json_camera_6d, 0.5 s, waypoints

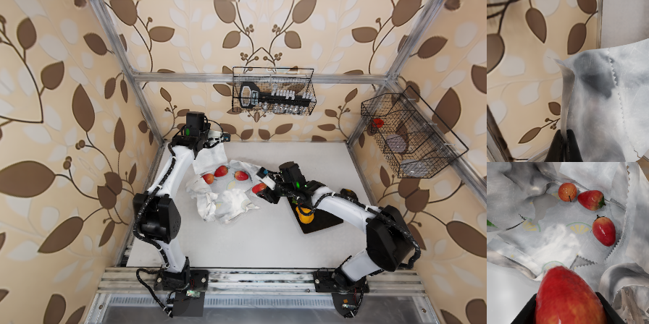R 77 118 857, -68 12 72, 47 -69 55, 48. L -163 -132 876, 4 -31 95, -9 95 31, 2. Camera 890, 0 -62 -78
{"right": {"position": [0.077, 0.118, 0.857], "rotation": [-0.564, -0.713, -0.416, 0.469, -0.692, 0.549], "gripper": 0.048}, "left": {"position": [-0.163, -0.132, 0.876], "rotation": [0.995, 0.097, -0.006, -0.090, 0.945, 0.314], "gripper": 0.002}}

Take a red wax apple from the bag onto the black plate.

{"right": {"position": [0.226, 0.110, 0.872], "rotation": [-0.651, -0.667, -0.362, 0.401, -0.707, 0.582], "gripper": 0.027}, "left": {"position": [-0.163, -0.132, 0.876], "rotation": [0.995, 0.098, -0.006, -0.091, 0.945, 0.315], "gripper": 0.000}}
